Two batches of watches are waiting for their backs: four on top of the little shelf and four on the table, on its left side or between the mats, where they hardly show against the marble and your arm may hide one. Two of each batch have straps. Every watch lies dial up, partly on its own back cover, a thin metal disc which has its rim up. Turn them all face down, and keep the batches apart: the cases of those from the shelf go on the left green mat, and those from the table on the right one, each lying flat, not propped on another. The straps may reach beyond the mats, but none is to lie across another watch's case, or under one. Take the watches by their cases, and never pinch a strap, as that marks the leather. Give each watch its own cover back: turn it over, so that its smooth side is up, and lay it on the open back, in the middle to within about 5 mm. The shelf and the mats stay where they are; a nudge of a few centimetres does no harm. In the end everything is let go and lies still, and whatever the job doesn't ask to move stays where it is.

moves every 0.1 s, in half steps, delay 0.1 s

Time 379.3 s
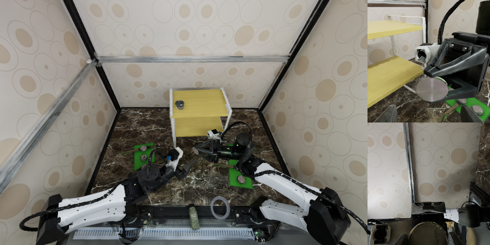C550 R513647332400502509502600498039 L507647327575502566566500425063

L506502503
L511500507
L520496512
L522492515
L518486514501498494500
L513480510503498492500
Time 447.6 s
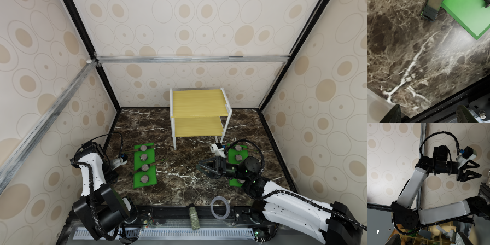C550 R515648315401488512489599511053 L410695316500600500576500436055

hold
hold
hold
hold
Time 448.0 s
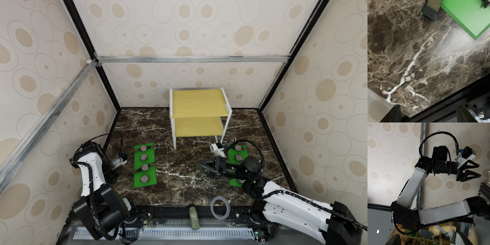C550 R515648315401488512489599511053 L410694316500600500577500436055

hold
hold
hold
hold
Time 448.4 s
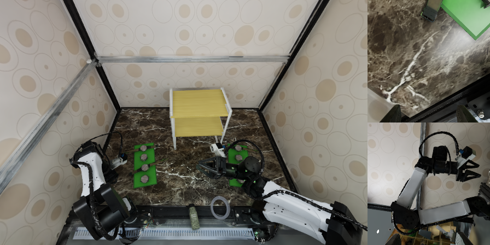C550 R515648315401488512489599511053 L410694316500600500577500436055

hold
hold
hold
hold
